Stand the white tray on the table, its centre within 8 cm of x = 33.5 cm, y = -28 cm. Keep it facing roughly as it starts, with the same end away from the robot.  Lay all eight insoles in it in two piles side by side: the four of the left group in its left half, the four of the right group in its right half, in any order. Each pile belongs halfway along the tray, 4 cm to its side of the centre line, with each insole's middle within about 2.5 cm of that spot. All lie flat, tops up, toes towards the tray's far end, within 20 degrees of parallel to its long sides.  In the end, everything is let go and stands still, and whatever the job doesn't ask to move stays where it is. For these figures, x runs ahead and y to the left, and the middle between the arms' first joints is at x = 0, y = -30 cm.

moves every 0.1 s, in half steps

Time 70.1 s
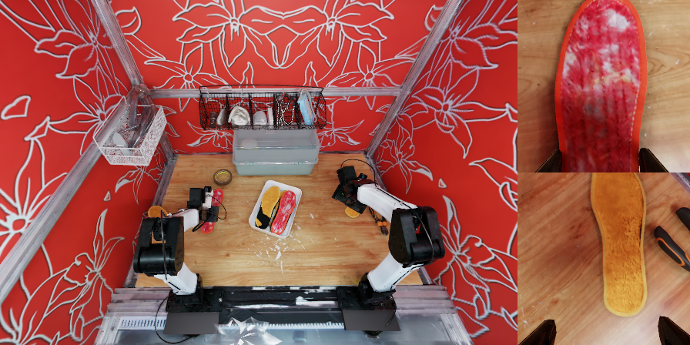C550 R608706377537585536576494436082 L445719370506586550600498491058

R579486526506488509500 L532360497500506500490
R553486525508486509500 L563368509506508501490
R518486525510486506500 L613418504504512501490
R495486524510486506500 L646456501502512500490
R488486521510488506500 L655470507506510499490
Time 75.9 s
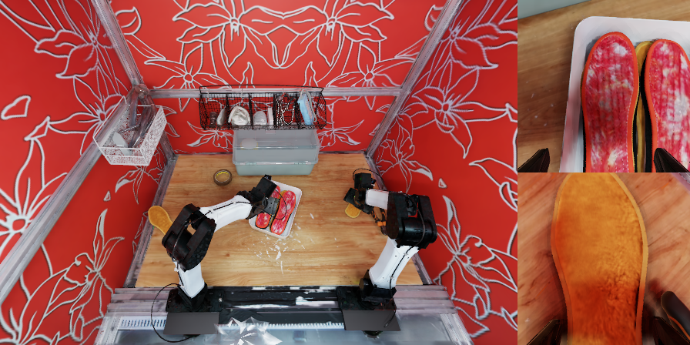C550 R624723386535584542578499437071 L506702375519581556596498471082

R491532486493496506489 L347478455490458502500
R491532486493496506492 L328516443485452505500
R491532486493496506489 L325532440483446506500
R490532484491498506492 L328528443487444505500
R490532482491498506487 L333518446490440502500
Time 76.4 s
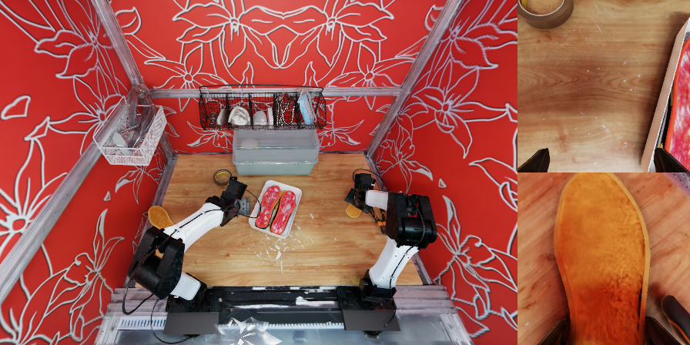C550 R624723387536582544578499438060 L474700367501583556600497503082

R490532482489498506488 L335516446490438502500
R490504482489498506488 L335516446490438502500
R490474482489498506490 L336520441488438503500
R488426480489498506490 L337522439488440503500
R488378482493496506490 L341522436488444501500
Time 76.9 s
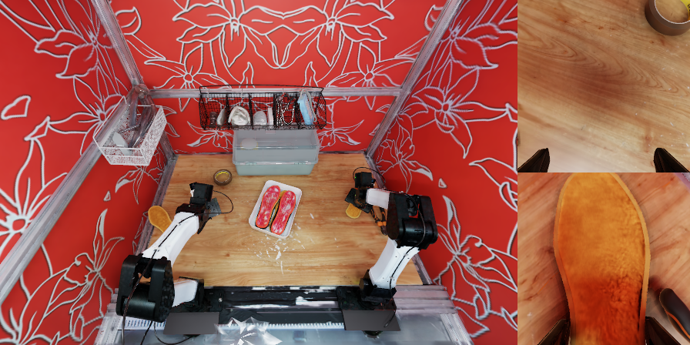C550 R623720385533586540579498439060 L440699360479583552590496544082

R457362483 L343522438488448501500
R428364487504494501490 L348522439487452499500
R381412472504492499490 L365524443487464499500
R352452460500492498490 L380524448487472497500
R345470456502496498490 L416522463489486496500
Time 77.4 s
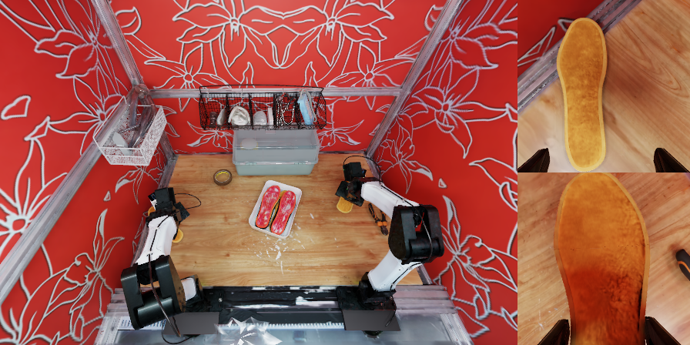C550 R601705383527586543585500447060 L408701350462584538569498573082

R351474456505500497490 L442520478491494496500
R358472459509502496490 L474510495
R361468464512502497490 L491504504
R361468471514502497490 L499504506
R358468477514504497490 L499504504
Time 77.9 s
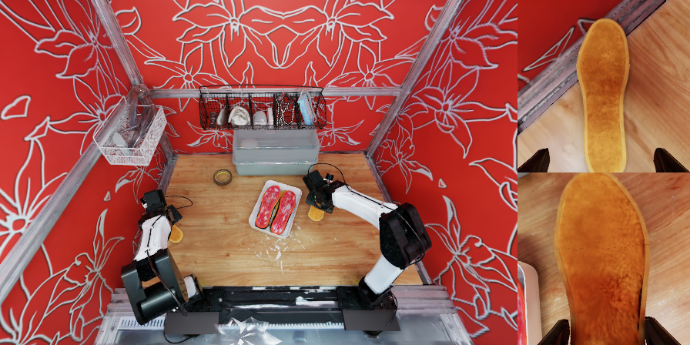C550 R567704374522586546590500457060 L403702348462585536568499574082

R356476478514504497490 L498506502
R358478476511504496490 L498506502
R368476475511506496490 L500504500
R376474478511506496490
R412474482511508496490
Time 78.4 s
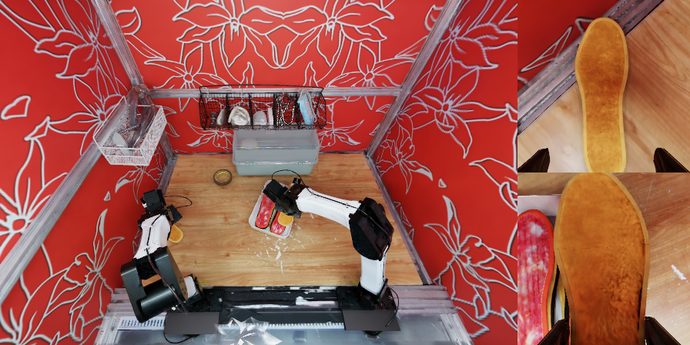C550 R534704369518585549593502463060 L402702348463586536568499573082

R442476486509508496490
R482476494509510494490
R502476502509510494490
R511476504509508494490
R509474504509506494490
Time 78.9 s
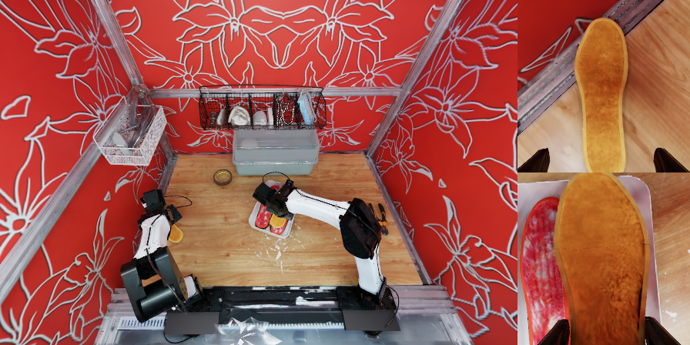C550 R529704368519585549592502460060 L402702348463586536568499573082

R505474505509504494490
R503476505509504496490
R503480505507502496490
R502488502
R502492502
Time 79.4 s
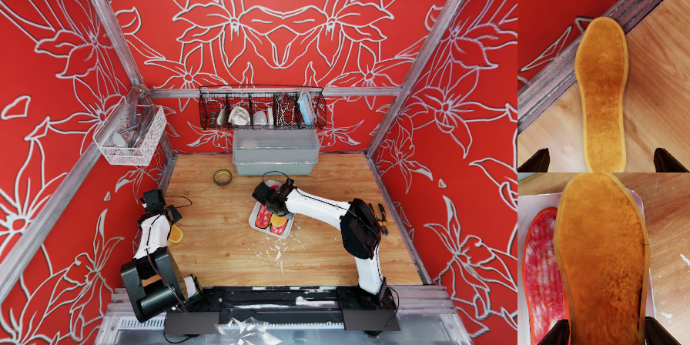C550 R529702368522583551591501459060 L402702348463586535568499573082

R500494500
R498496500
R498496498
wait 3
R498526502 L491522508
R499552504 L483546516
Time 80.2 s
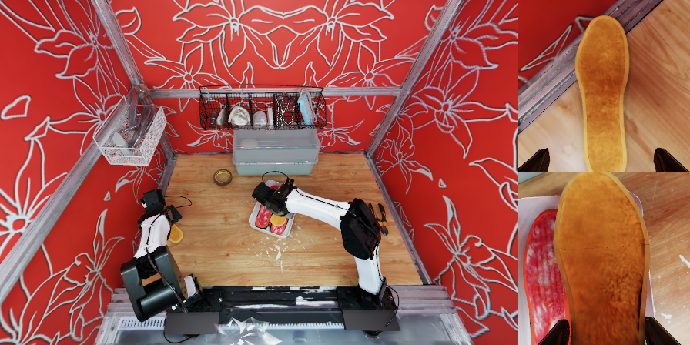C550 R529702368522582552591501459060 L402704349463586535568499573082

R506572501 L476570524
R512582497 L475584526
R512574499 L480578523
R509562502 L484562522509502502500
R505546505 L490542519509502504500
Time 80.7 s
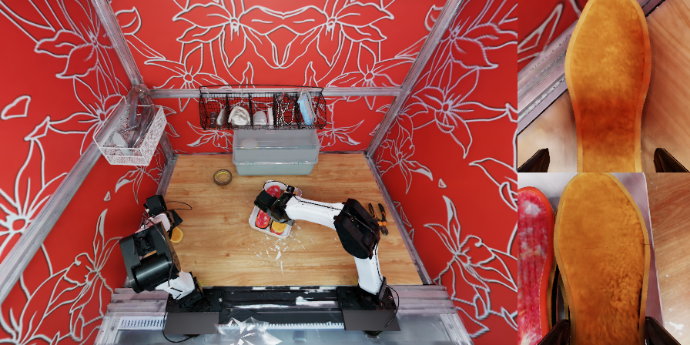C550 R531713367522583552591501459060 L398719351464588532567500574082

R505538505 L495532515509502504500
R507530505500500500514 L500526510507502503500
R507526503498500498507 L503526503
R509524502 L504524499
R511524502 L507524494
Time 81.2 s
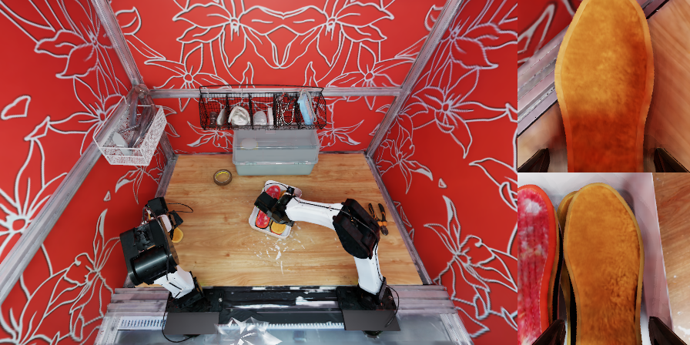C550 R530714367521582553591503459067 L397722353463586535567499574082

R510494500 L509526492
R510464500 L510526490
R518422498497496497528 L511530485
R524386499500492498528 L514536481
R574390492500482498515 L516534478495502495494
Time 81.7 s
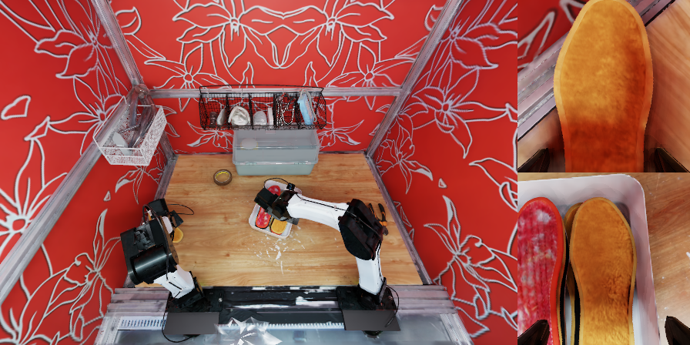C550 R532705367521582553592502461094 L396723354460584538567499574081

R620406486500476498500 L517534476492502493494
R661448479497466495500 L519536475492502493490
R666480481497458497500 L522536477492502491493
R652496485498448498500 L524534478492502491489
R639494490500442502500 L524534478492504490492
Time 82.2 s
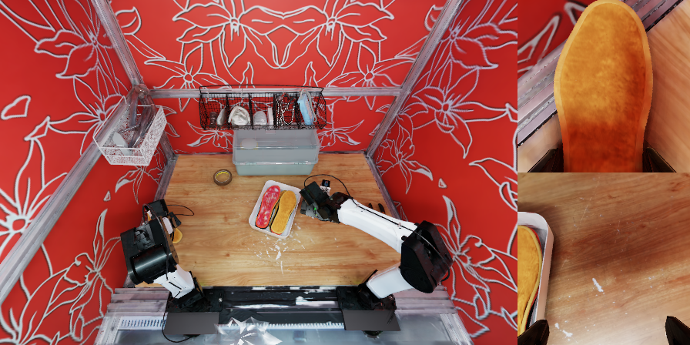C550 R569697362518583553596497473094 L395723354459583538567499574065

R622488496505442505500 L524536476492504490489
R610488499505442505500 L526534476490504490493
R574490500505448505500 L526534476490502490488
R544492503505454505500 L526536476489502488488
R503494503505460505500 L526508476489502488489
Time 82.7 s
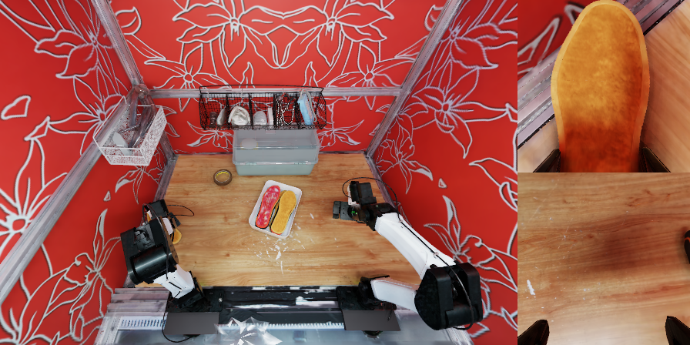C550 R595697360509583555599496490094 L395723354458582539567499574060

R483494506508470507500 L526482476489502488490
R475492507508478507500 L526432478490506490490
R479492507508486509500 L520386481492506491490
R483490508508488509500 L535370499500512498490
R483490508508490509500 L555382507500520500490
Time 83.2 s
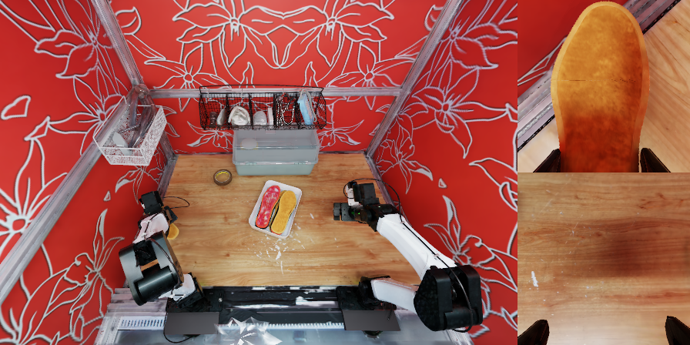C550 R593697361503583555600497500094 L398706353462584539569497572060

R487492507508492507500 L607436503495530497490
R491494504505496505500 L643472508491538496490
R497498503 L661488514495542497490
L657492517500540500490
L649494517502538502490
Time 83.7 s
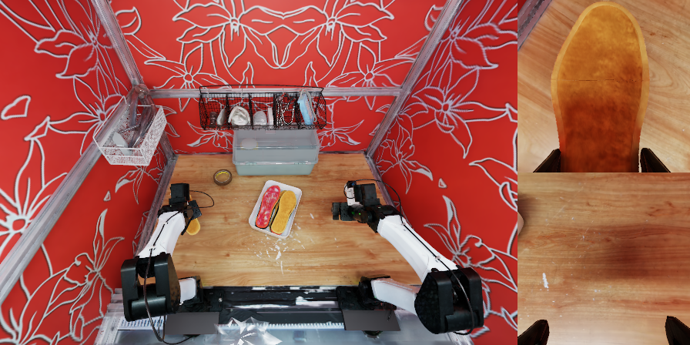C550 R591696361498581558600500503094 L429701358479586546589497546060

L645494520505538503490
L642492524507538503490
L641492529507540503490
L643490539509540502490
L646478550515542501490
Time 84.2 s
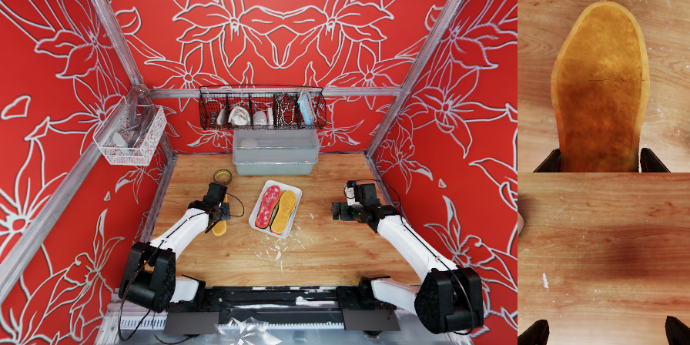C550 R591696361498581558600500503094 L461703361496588548599498513060

L651474555516542499490
L653474555518542498490
L657476554516540499490
L660476551516540497490
L654476549514536497490
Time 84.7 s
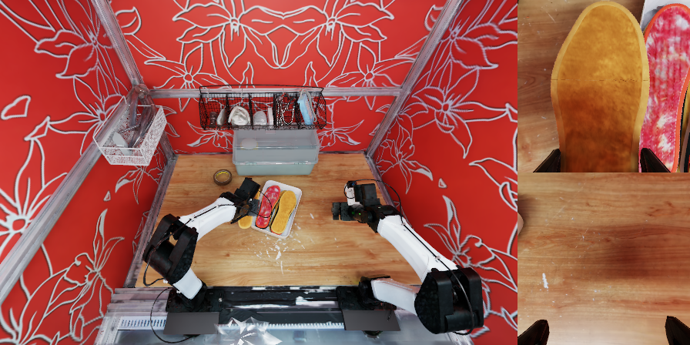C550 R591696361498581558600500503094 L493703369511586550599498483060

L647476544513532495490
L613478533511524496490
L587480524509518496490
L549482516507510496490
L529482512507506496490
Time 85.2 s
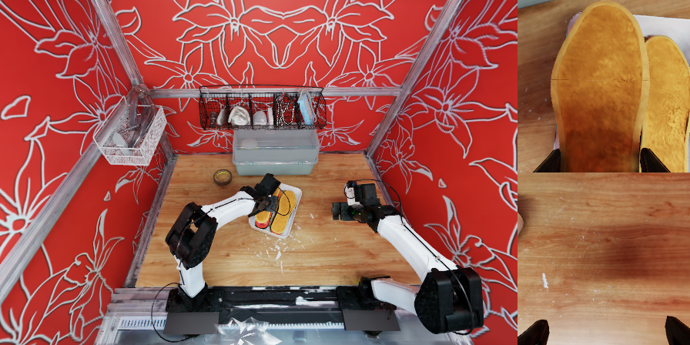C550 R591696361498581558600500503094 L510702374518585550596497471060

L516484507506504499490
L515486505506504499490
L515484505505504497490
L513486505505502497490
L513486505505502497490
L510488506
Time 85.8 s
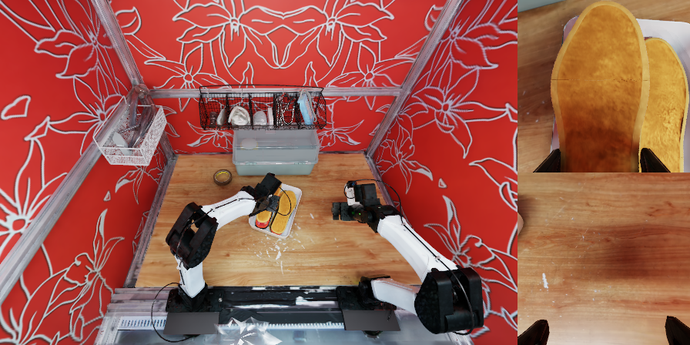C550 R591696361498581558600500503094 L512701374519584551595497469060

L507492505
L503494505
L501496504
hold
hold
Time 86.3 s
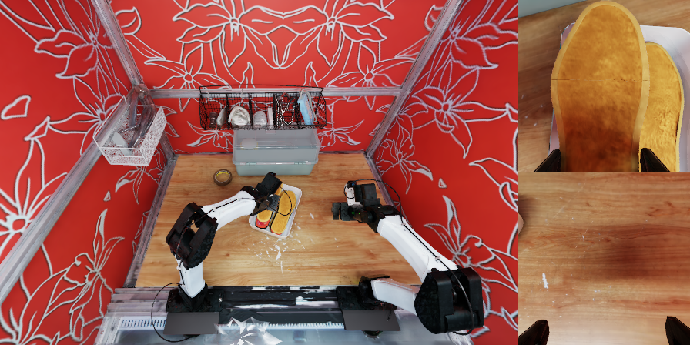C550 R591696361498582558600500503094 L512701375520583552595497469060

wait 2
L498504500
L498510498
L495536497500498502490
L492562493498496502490
L484582493497496505490
L478590494497496505490
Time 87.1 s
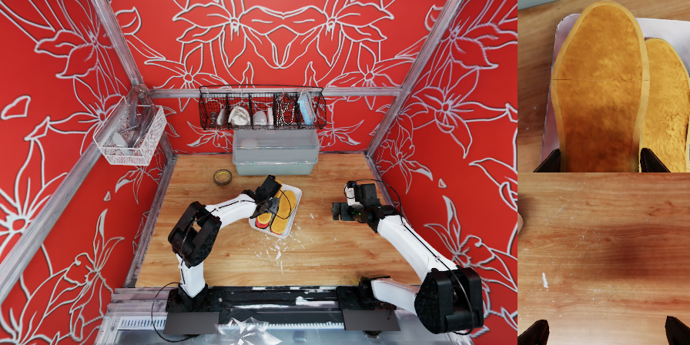C550 R591696361498582558600500503094 L512707375520583552595497469060

L480574500
L480556504
L487540505
L483534506
L482528502498496502514
